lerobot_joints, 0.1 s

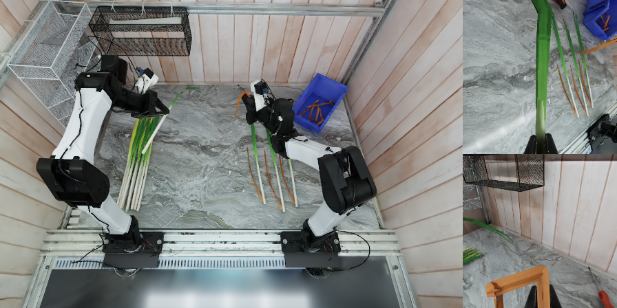R joints 22 95 52 40 -15 -1, 451 -82 240, 80 59 -7, 59 -81 -2, 4. L joints -1 98 102 -73 39 -3, 369 186 266, 26 -63 -73, -21 -77 60, 8. Camera -140 -26 895, 48 -1 -88, 0 -100 1
{"right_j1.pos": 22.2, "right_j2.pos": 95.4, "right_j3.pos": 52.2, "right_j4.pos": 39.7, "right_j5.pos": -14.6, "right_j6.pos": -0.6, "right_grip.pos": 4, "left_j1.pos": -1.5, "left_j2.pos": 97.7, "left_j3.pos": 101.9, "left_j4.pos": -72.8, "left_j5.pos": 39.3, "left_j6.pos": -2.7, "left_grip.pos": 8}

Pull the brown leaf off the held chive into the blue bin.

{"right_j1.pos": 13.7, "right_j2.pos": 91.2, "right_j3.pos": 57.9, "right_j4.pos": 27.4, "right_j5.pos": -11.4, "right_j6.pos": -1.0, "right_grip.pos": 4, "left_j1.pos": 2.4, "left_j2.pos": 91.8, "left_j3.pos": 95.5, "left_j4.pos": -70.5, "left_j5.pos": 21.4, "left_j6.pos": 1.6, "left_grip.pos": 6}
